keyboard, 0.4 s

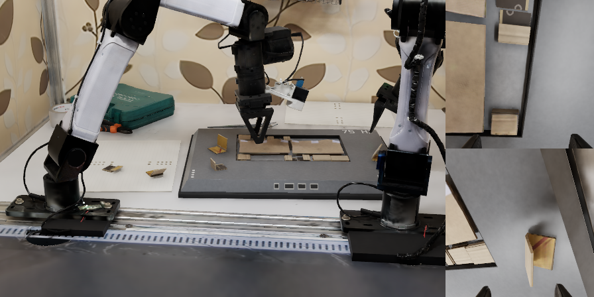R 340 438 1204, -33 93 15, 84 37 -39, 43. L 70 439 1206, 10 99 -7, 9 -8 -99, 63. Camera 534, 0 37 93, 100 0 0

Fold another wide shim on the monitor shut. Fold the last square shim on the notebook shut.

L> a58 r1 s5 k3 q5 j1 x1
